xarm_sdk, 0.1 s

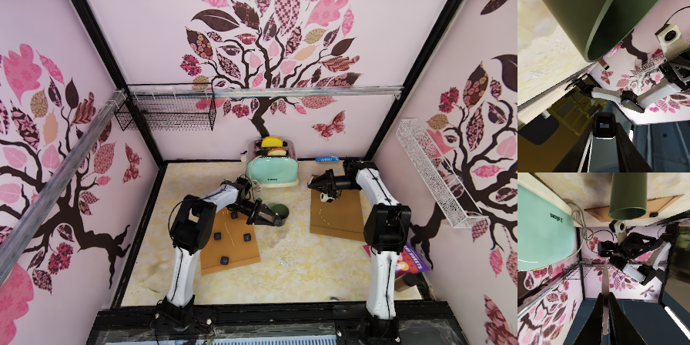R 462 -127 209, -2 98 -19, -100 -2 1, 9. L 328 19 147, -32 -93 -15, 67 -34 66, 30. Camera -85 39 907, 65 5 -76, 8 -100 0
right.set_servo_cartesian([462.1, -127.2, 209.1, 176.1, 79.0, -92.7])
right.set_gripper_position(83)
left.set_servo_cartesian([328.4, 18.5, 146.7, 102.8, 47.3, -9.5])
left.set_gripper_position(274)

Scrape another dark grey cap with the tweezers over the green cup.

right.set_servo_cartesian([462.2, -127.2, 209.2, 176.4, 79.0, -92.4])
right.set_gripper_position(0)
left.set_servo_cartesian([328.9, 23.9, 150.5, 99.1, 14.3, -16.3])
left.set_gripper_position(178)
